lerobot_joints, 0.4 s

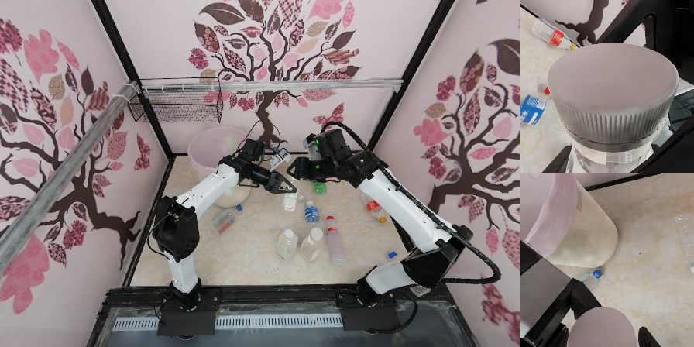R joints 33 84 93 -54 -9 34, 319 -70 329, 51 52 -69, 19 -85 -49, 50. L joints -32 104 93 -39 64 1, 283 -52 287, -23 -91 -34, -74 -6 67, 56. Camera -153 53 868, 66 0 -75, -2 -100 -1
{"right_j1.pos": 32.9, "right_j2.pos": 83.9, "right_j3.pos": 93.3, "right_j4.pos": -53.8, "right_j5.pos": -8.9, "right_j6.pos": 34.1, "right_grip.pos": 56, "left_j1.pos": -32.1, "left_j2.pos": 103.6, "left_j3.pos": 92.6, "left_j4.pos": -38.8, "left_j5.pos": 64.2, "left_j6.pos": 1.3, "left_grip.pos": 63}

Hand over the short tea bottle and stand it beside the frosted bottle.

{"right_j1.pos": 32.9, "right_j2.pos": 83.9, "right_j3.pos": 93.3, "right_j4.pos": -53.8, "right_j5.pos": -8.9, "right_j6.pos": 34.1, "right_grip.pos": 77, "left_j1.pos": -32.0, "left_j2.pos": 103.5, "left_j3.pos": 92.1, "left_j4.pos": -37.8, "left_j5.pos": 64.6, "left_j6.pos": 0.6, "left_grip.pos": 57}
